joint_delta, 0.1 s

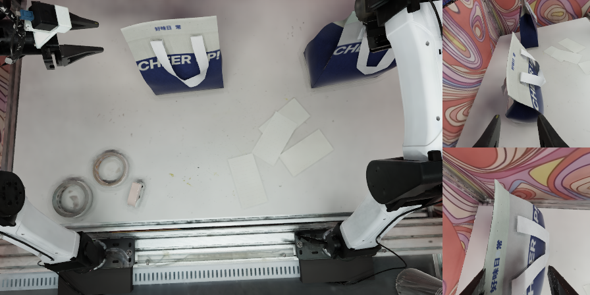R joints 5 117 127 -80 39 85, 449 -370 268, 31 -59 -74, -95 -15 -27, 64. L joints 7 117 116 -76 65 93, 437 206 280, 22 -88 -41, -96 -11 -27, 43. Camera 128 -26 773, 17 0 -99, -4 -100 -1

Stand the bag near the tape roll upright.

R508534529519521509526 L486342318597512413501
